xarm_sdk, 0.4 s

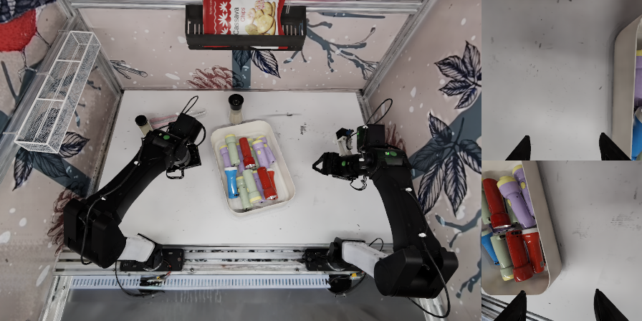R 259 -250 185, 33 40 -86, 0 -91 -42, 60. L 292 203 159, 31 7 -95, 27 -96 2, 59. Camera -90 32 911, 46 -2 -89, 0 -100 2
right.set_servo_cartesian([259.2, -249.7, 184.5, -153.9, -17.4, -8.4])
right.set_gripper_position(556)
left.set_servo_cartesian([292.3, 203.0, 159.2, 179.0, -18.8, 16.1])
left.set_gripper_position(543)

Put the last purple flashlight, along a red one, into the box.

right.set_servo_cartesian([259.1, -249.5, 184.6, -153.8, -17.4, -8.3])
right.set_gripper_position(553)
left.set_servo_cartesian([296.7, 205.7, 153.8, 180.2, -19.1, 15.7])
left.set_gripper_position(552)
